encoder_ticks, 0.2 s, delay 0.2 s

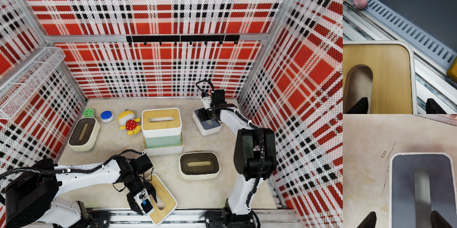R joints 3 111 83 -27 -8 -13, 499 -256 128, 58 17 -80, 30 -95 1, 63. L joints -54 91 44 -40 43 87, 51 35 61, -54 -43 -73, -61 79 -1, 63. Camera -53 -65 795, 64 0 -77, -1 -100 -1
2084,3308,2997,1737,1952,1904,63,1437,3086,2554,1591,2542,3037,63

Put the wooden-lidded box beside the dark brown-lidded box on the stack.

2084,3308,2997,1737,1952,1904,64,1419,3102,2537,1650,2537,2992,63
